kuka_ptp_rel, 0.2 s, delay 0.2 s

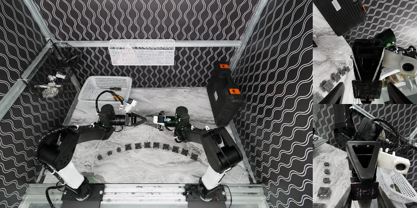R joints 24 97 42 55 -62 -29, 299 -10 220, 6 100 0, 88 -5 48, 37. L joints -25 99 44 54 66 -61, 300 6 220, 1 -100 -1, -48 -1 88, 65. Camera -125 -62 879, 63 0 -78, 0 -100 0

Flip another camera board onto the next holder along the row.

R: PTP_REL {A1 0.00, A2 -0.06, A3 0.01, A4 -0.22, A5 0.08, A6 -0.05}
R: GRIP(31.8)
L: PTP_REL {A1 0.00, A2 -0.01, A3 0.02, A4 0.10, A5 0.02, A6 -0.02}
L: GRIP(31.7)
